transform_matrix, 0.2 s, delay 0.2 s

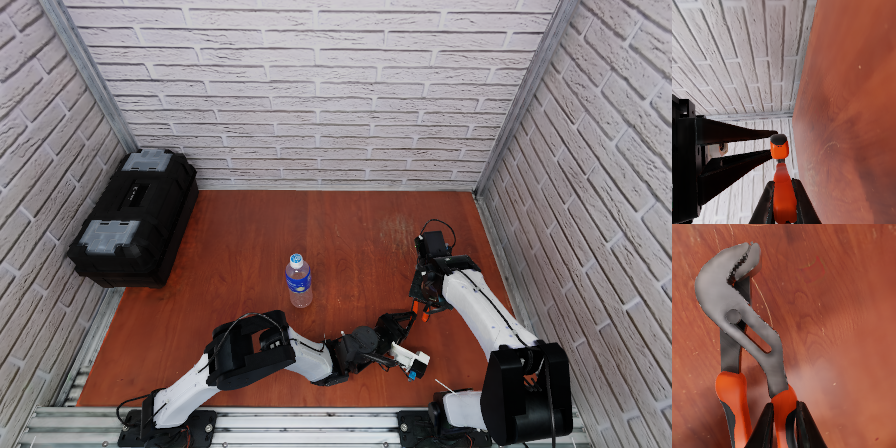R 277 -302 104, 28 -17 -95, -38 -92 5, 17. L 226 -249 90, 59 -81 -8, -5 6 -100, 14. Camera -131 -51 893, 63 -1 -78, 0 -100 2
right matrix: 0.881 -0.380 0.281 0.277 -0.346 -0.924 -0.167 -0.302 0.323 0.050 -0.945 0.104; gripper: 0.017
left matrix: -0.809 -0.051 0.586 0.226 -0.588 0.065 -0.806 -0.249 0.003 -0.997 -0.082 0.090; gripper: 0.014

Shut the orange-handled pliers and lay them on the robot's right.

right matrix: 0.866 -0.403 0.296 0.281 -0.375 -0.915 -0.149 -0.294 0.331 0.018 -0.943 0.108; gripper: 0.002
left matrix: -0.809 -0.042 0.587 0.228 -0.588 0.067 -0.806 -0.251 -0.005 -0.997 -0.079 0.092; gripper: 0.033
